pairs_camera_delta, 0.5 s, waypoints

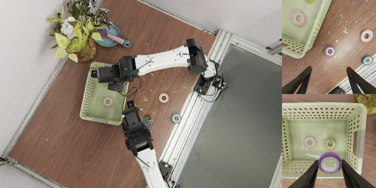R -130 -59 845, -34 9 94, 16 -97 16, 53. L -18 133 808, -5 -8 100, 96 -29 3, 85. Camera 942, 0 -16 -99

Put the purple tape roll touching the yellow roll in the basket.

R: position x=-22 y=+4 z=+70 rotation rx=+0.4 ry=-1.5 rz=-0.7 grip=-41 | L: position x=+4 y=+5 z=+97 rotation rx=+3.8 ry=-2.2 rz=-1.2 grip=+1
